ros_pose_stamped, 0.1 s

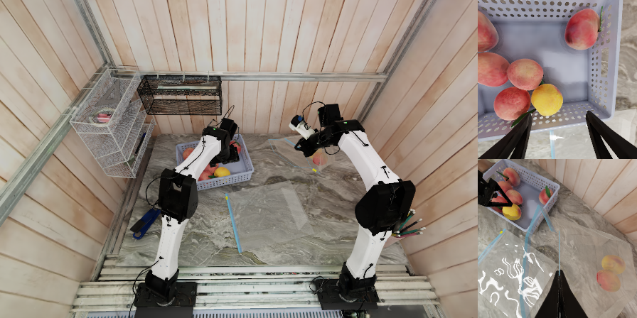R 469 -181 236, 43 43 -80, 70 -71 0, 1. L 483 115 130, 32 -5 -95, 18 -98 11, 78. Camera -117 72 882, 63 -2 -77, -2 -100 1
right_pose: {position: {x: 0.4686, y: -0.1806, z: 0.2356}, orientation: {x: -0.877, y: -0.361, z: -0.293, w: 0.122}}
right_gripper: {position: 0.0011}
left_pose: {position: {x: 0.4833, y: 0.1150, z: 0.1300}, orientation: {x: 0.982, y: 0.097, z: 0.158, w: 0.039}}
left_gripper: {position: 0.0781}

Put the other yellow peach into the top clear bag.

right_pose: {position: {x: 0.4685, y: -0.1803, z: 0.2356}, orientation: {x: -0.877, y: -0.361, z: -0.293, w: 0.122}}
right_gripper: {position: 0.0000}
left_pose: {position: {x: 0.4685, y: 0.1227, z: 0.1372}, orientation: {x: 0.982, y: 0.113, z: 0.150, w: 0.030}}
left_gripper: {position: 0.0794}
